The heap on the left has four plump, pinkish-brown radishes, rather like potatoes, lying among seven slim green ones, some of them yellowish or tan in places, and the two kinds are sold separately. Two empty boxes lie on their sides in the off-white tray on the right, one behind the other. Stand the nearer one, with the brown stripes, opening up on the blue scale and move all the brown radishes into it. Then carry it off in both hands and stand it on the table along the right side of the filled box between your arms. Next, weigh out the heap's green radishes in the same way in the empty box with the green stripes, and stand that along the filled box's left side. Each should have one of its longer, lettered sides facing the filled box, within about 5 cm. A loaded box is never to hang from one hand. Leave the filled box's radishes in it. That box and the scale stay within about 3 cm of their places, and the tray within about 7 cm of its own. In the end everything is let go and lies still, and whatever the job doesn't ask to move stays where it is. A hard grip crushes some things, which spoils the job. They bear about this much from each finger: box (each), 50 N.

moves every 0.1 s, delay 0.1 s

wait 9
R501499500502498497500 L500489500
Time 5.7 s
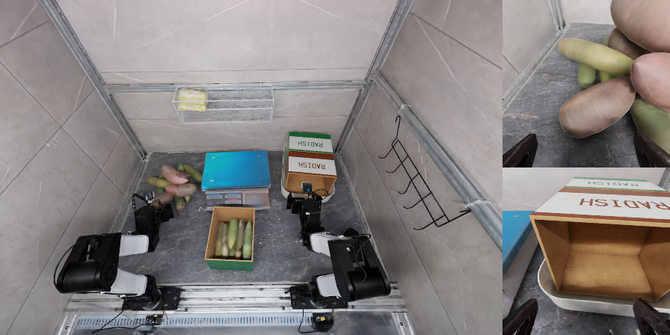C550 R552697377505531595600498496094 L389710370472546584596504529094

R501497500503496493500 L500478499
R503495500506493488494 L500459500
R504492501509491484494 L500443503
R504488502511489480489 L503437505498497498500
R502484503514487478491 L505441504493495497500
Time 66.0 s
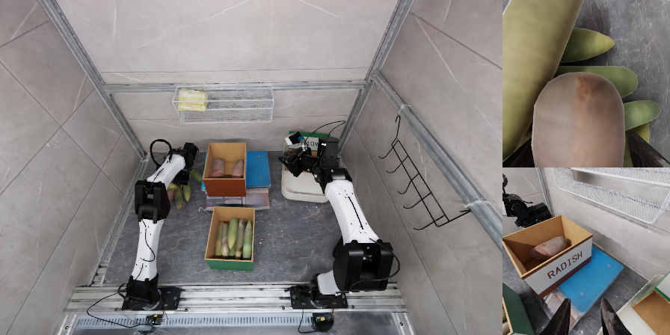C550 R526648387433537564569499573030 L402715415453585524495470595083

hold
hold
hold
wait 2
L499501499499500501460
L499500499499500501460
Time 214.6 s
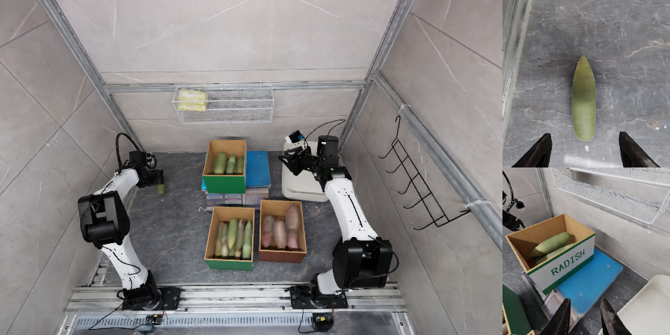C550 R526647389433537564569500573030 L380705401491588546598499520066

hold
hold
hold
hold
L500498501
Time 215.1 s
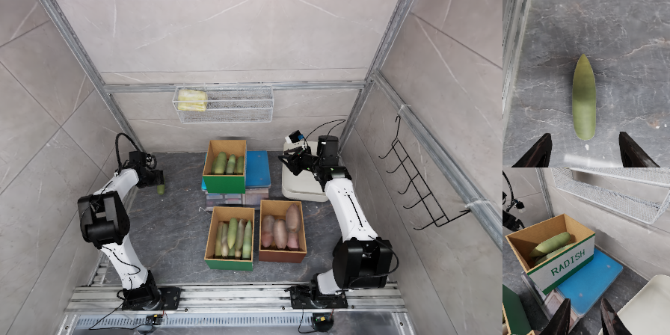C550 R526647389433537564569500573030 L380705401492589546598499520066

L500498501
L500498501
L500498502
L498508508
L495519514
L494530518
L493537520
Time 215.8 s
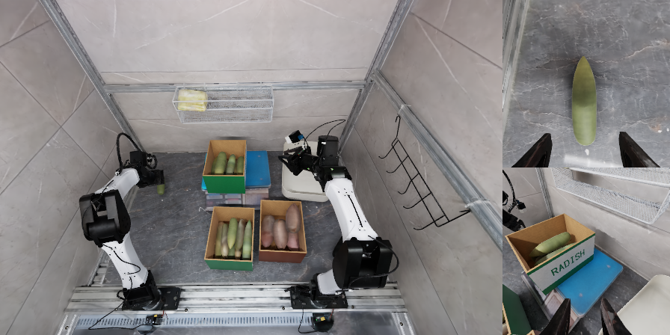C550 R526647389433537564569500573030 L379708403492589545598499520066

L494534519
L494527520504501501500
L495521519505501501500
L496519519505501501500
L497511515504501501500
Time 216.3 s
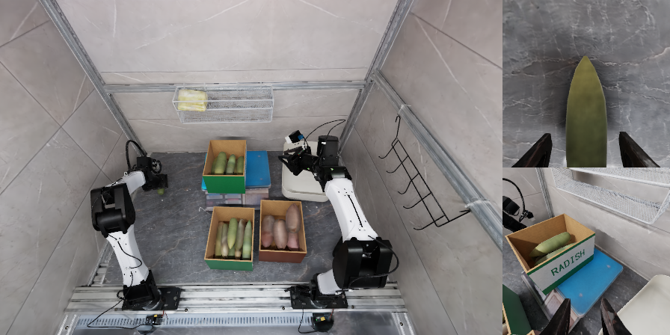C550 R526647389433537564569500573030 L378723407492590543598499520066

L498505511503500500500
L499500507
L499498506
L499500504
L499501503
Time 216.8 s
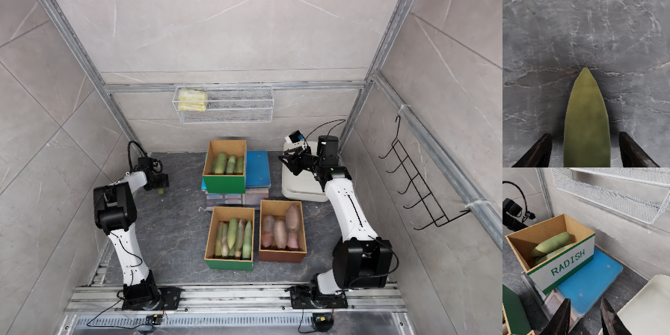C550 R526647389433537564569500573030 L377725410492589545598499520066

L499501502
hold
hold
hold
hold
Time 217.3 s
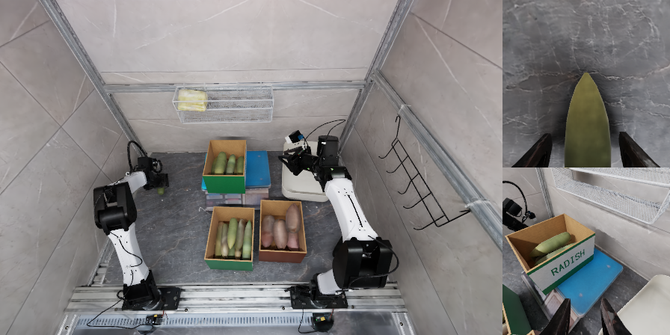C550 R526647389433537564569500573030 L377724411492588546598499520066

hold
hold
L501501499500500500460
L501501499500500500460
L501501499500500500460
L500501498500500501464
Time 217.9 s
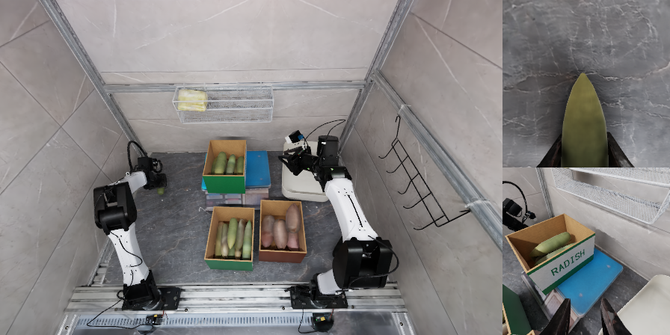C550 R526648389433537564569500573030 L377725411492588546598498520037

L499501498499500501464
L500501498499500501464
L500488496500501501490
L501475493501502501490
L503455490503504501490
L506434488504506501490
L508415491508508501490
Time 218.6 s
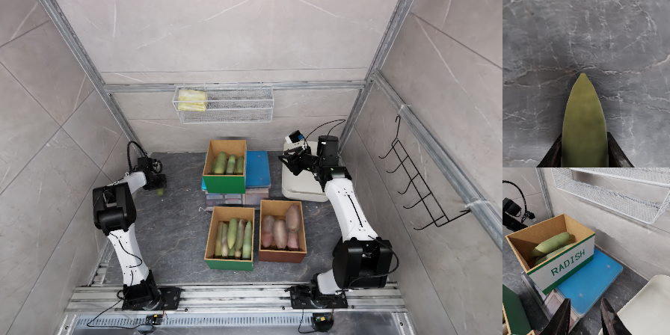C550 R526648389433537564569500573030 L378721408493589544598499518037

L511404496512510501490
L514402499513512500490
L516404500514513500490
L519407499513514500490
L520409496512514500490
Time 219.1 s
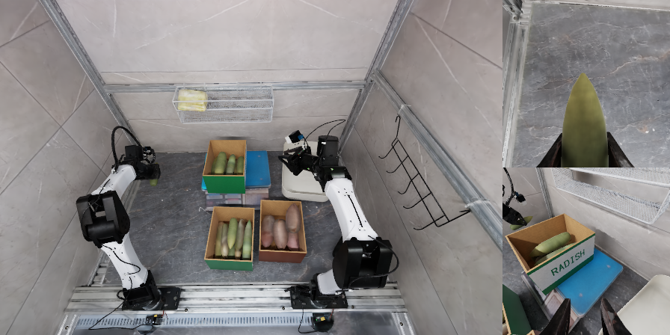C550 R526648389433537564569500573030 L381696407497584554600498508037

L522408495512514500490
L523407494513514500490
L524409491513514500490
L524411489513514500490
L522424489511513500490
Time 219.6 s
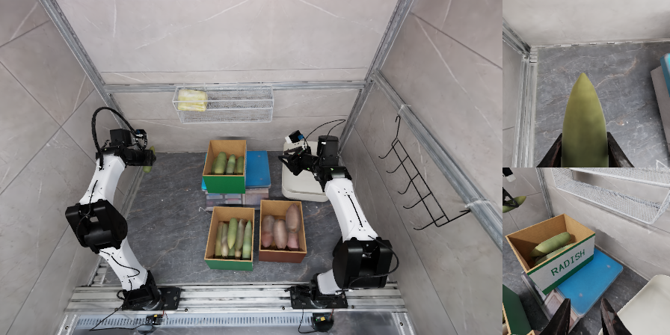C550 R526648389433537564569500573030 L385667408505576564600499494037

L521435489509511500490
L518454489506509499490
L515469490504507499490
L513480492503505499490
L511483494503504499490
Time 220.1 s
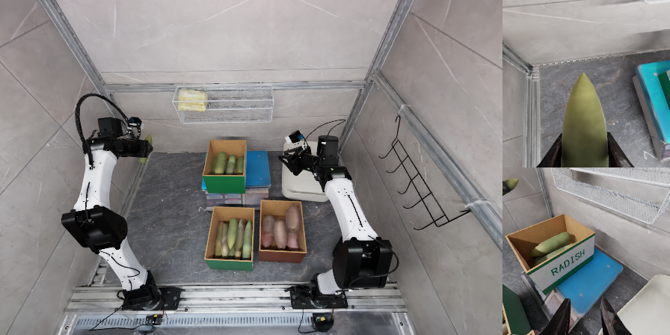C550 R526648389433537564569500573030 L388655407510574567599499487037

L510481496505504500490
L510480497505504500490
L508480497505503500490
L506481497505502500490
L503483497505501500490
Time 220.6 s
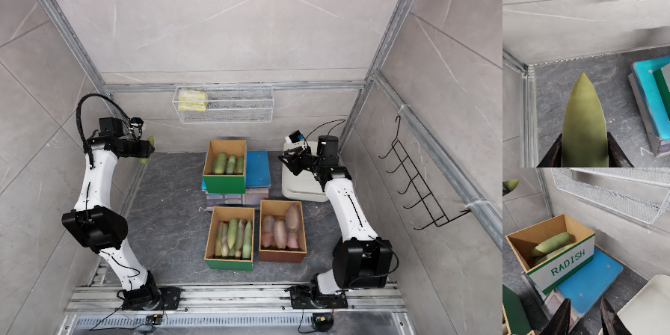C550 R526648389433537564569500573030 L390654406512573567599498484037

L501487498504500500490
L500493500
L499500502
L498503504
L498503504
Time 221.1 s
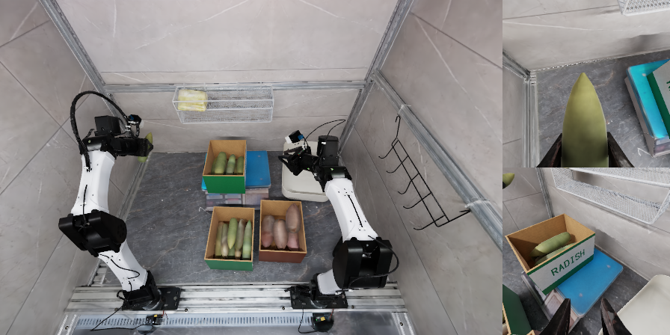C550 R526648389433537564569500573030 L391649405513571570599499483037

L498503503
L499504503
L499504502
L499505502
L499505501
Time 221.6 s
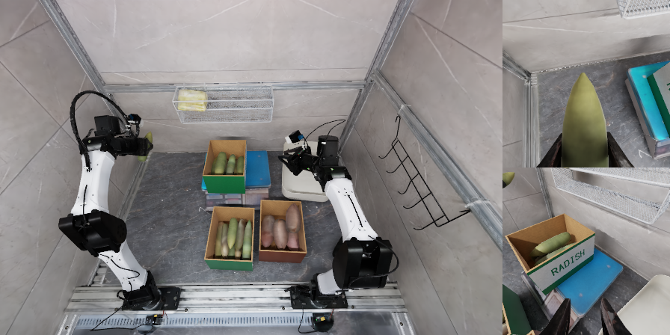C550 R526648389433537564569500573030 L390649405512570570599499483037

L499505501
L499505501
L499505501
L499505501
L499505501
L499505501
L499504500
L500503500
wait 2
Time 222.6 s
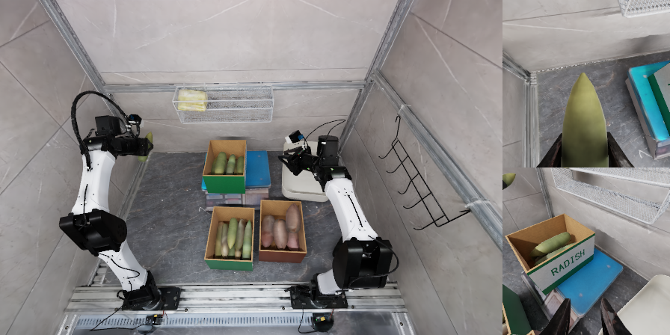C550 R526648389433537564569500573030 L390650406513570570599499483037

L511501499
L523502499500500499490
L541501499500499497490
L553496499502498496490
L562486498505496495490
L565480496507495495490
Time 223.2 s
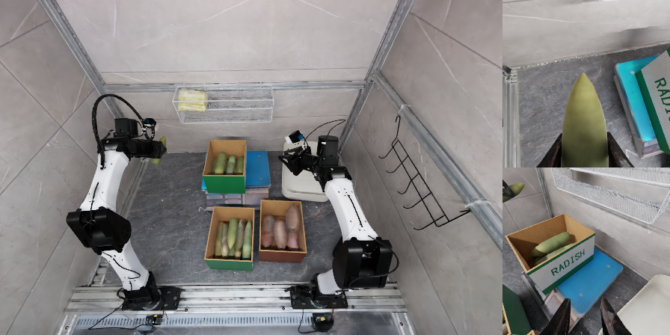C550 R526648389433537564569500573030 L405657407517574565598495481037

L565475496508493494490
L564474497508492494490
L562476498508492493490
L561479499507491493490
L561481502506491493490
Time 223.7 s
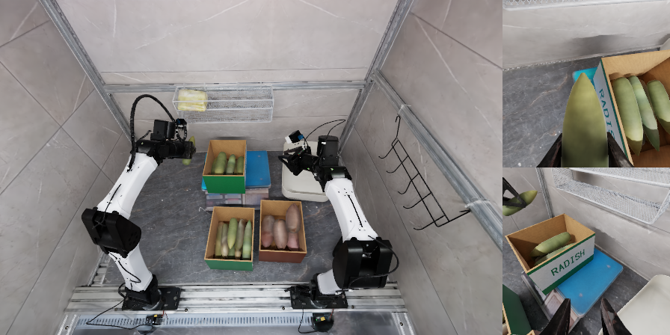C550 R526648389433537564569500573030 L436656405522571567597489480037

L561484505506491493490
L562489508505491493490
L561495507503491494490
L551502510502491495490
L541509511499492497490
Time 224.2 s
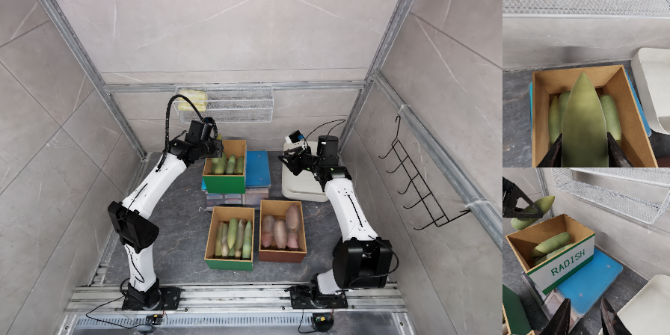C550 R526648389433537564569500573030 L466654406526566570597482481037

L519524513495492500490
L505534516492493502490
L494543510489494504490
L493543505488495504490
L494541499488496503490
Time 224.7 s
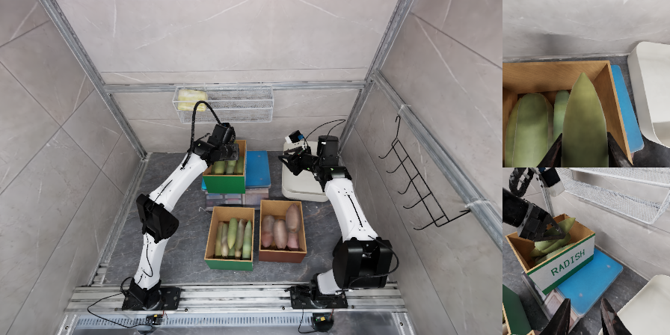C550 R526648389433537564569500573030 L478669411523573564597481486037

L498537496488498502490
L499531495489498501490
L499529494489498501490
L498518495492498501490
L496506497496498500490
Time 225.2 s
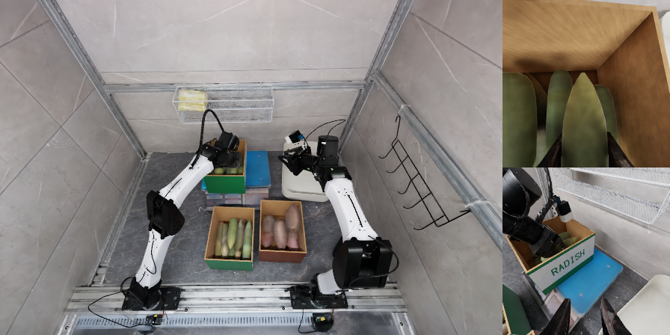C550 R526648389433537564569500573030 L478682409521581555598482490037

L496498498
L495498498
L495498498
L495498498
L495498499
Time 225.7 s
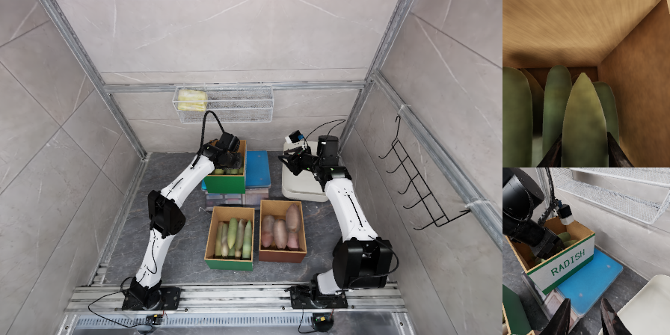C550 R526648389433537564569500573030 L479683409521582553598481490037

L495498499
L496498499
L496498499
L496498499
L497498500
L497499500
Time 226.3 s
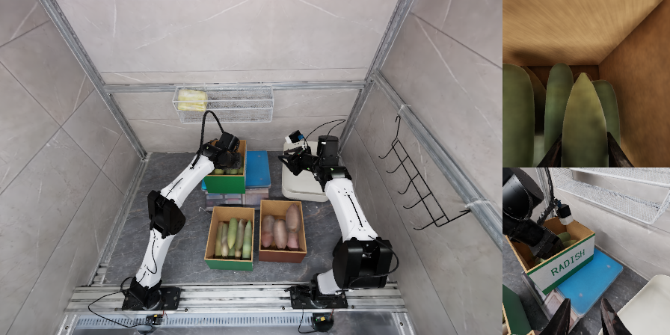C550 R526648389433537564569500573030 L478683408521583553598481491037

L498499501
L498499501
L498499501
L498499501
L498499501
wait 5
L499499500500500500514
L499499500500500500511
L499499500500500500510
hold
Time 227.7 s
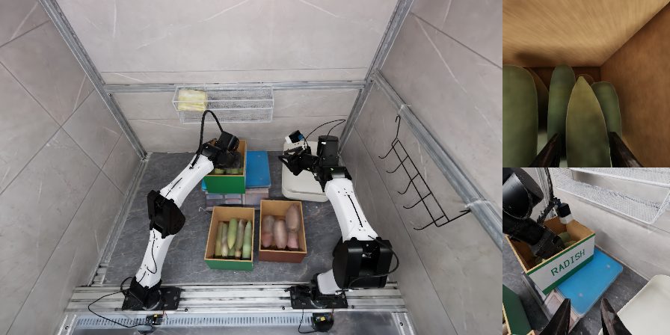C550 R526648389433537564569500573030 L477682409520582553598481492047

L502501497
L502501497
L501490495502501500500
L501479493504501500500
L500462489508501500500
L500447487512501499500
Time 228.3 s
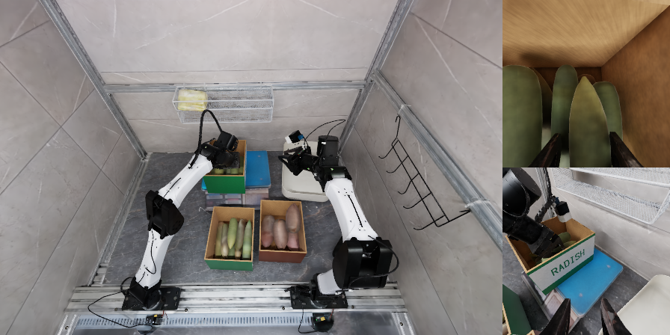C550 R526648389433537564569500573030 L476680409520582554598481492047

R494502503499504499500 L501434485515501499500
R488504506497508499500 L504425484518502498500
R481508511495514498500 L503424485519502498500
R475510515493518498500 L500425485519502499500
R473513520491523497500 L480454495514500503492
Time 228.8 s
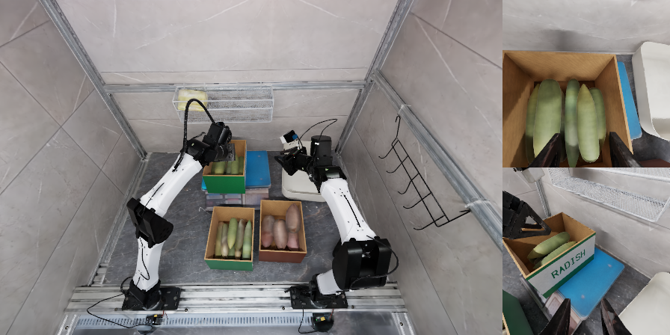C550 R521649389437540566572501569030 L473657403520571568598482491047

R474515525489528497500 L463483505509498507492
R475514529489531497500 L455514512503497509491
R477514528489533496500 L452530520500495510495
R478515527488534496500 L461531522500496508494
R479517525488534496500 L472524519501499507500
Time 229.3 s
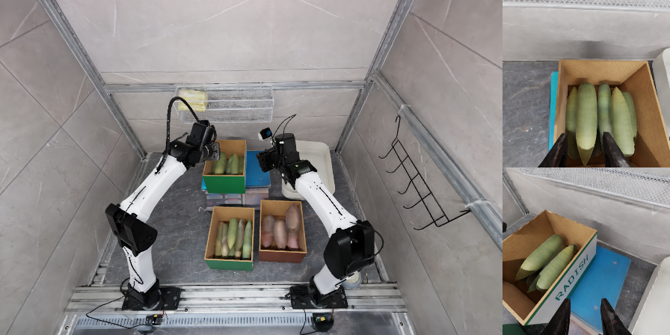C550 R504654396456552573587504549030 L455657403508570571600492497035

R480519523488534495500 L483512515503501504500
R482521519487533495500 L488503512504501503500
R486520515488530495500 L496496509505502501500
R491520511489528495500 L502491507506502499500
R498519506490523494500 L506490505505502499500
